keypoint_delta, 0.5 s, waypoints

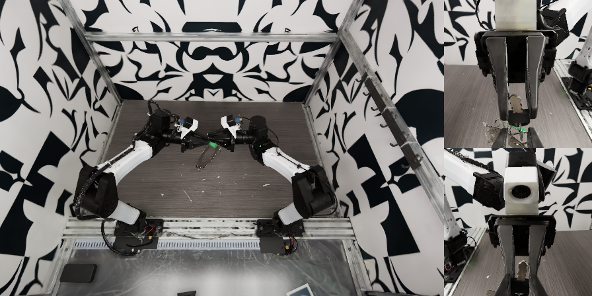R -29 673 470, -100 1 0, 0 3 100, 17. L -55 699 470, 98 18 -3, -3 -1 -100, 18. Camera 964, 2 85 53, 100 -2 0

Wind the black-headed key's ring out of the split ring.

R500500500500501517500500482 L500500500500500504500500496
